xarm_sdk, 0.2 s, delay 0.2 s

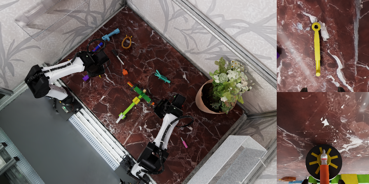R 364 -119 76, -4 52 -85, -100 -4 2, 32. L 255 283 75, 8 8 -99, 90 -44 3, 33. Camera 179 -152 1166, 15 15 -98, 71 -70 0
right.set_servo_cartesian([363.7, -119.1, 76.4, 178.5, 31.3, -88.3])
right.set_gripper_position(286)
left.set_servo_cartesian([255.4, 282.6, 74.6, 178.0, -5.9, 64.2])
left.set_gripper_position(299)

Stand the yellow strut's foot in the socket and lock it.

right.set_gripper_position(289)
left.set_servo_cartesian([250.2, 293.7, 71.1, 180.5, -8.7, 65.1])
left.set_gripper_position(293)
